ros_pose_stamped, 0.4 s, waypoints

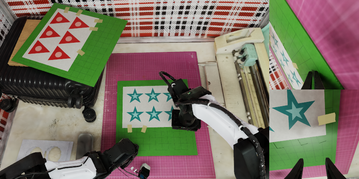R 275 -167 68, -4 -2 -100, -10 -100 2, 42. L 206 19 19, 46 -47 -75, -53 53 -66, 3. Camera 9 -13 902, 46 4 -89, 1 -100 -4
right_pose: {position: {x: 0.2753, y: -0.1671, z: 0.0675}, orientation: {x: 0.999, y: -0.049, z: -0.021, w: 0.010}}
right_gripper: {position: 0.0418}
left_pose: {position: {x: 0.2056, y: 0.0192, z: 0.0185}, orientation: {x: -0.355, y: 0.865, z: -0.327, w: 0.133}}
left_gripper: {position: 0.0033}

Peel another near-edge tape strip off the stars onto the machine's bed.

right_pose: {position: {x: 0.2843, y: -0.0356, z: 0.0486}, orientation: {x: 0.986, y: -0.165, z: -0.004, w: 0.005}}
right_gripper: {position: 0.0424}
left_pose: {position: {x: 0.2035, y: 0.0232, z: 0.0137}, orientation: {x: -0.356, y: 0.871, z: -0.312, w: 0.130}}
left_gripper: {position: 0.0029}
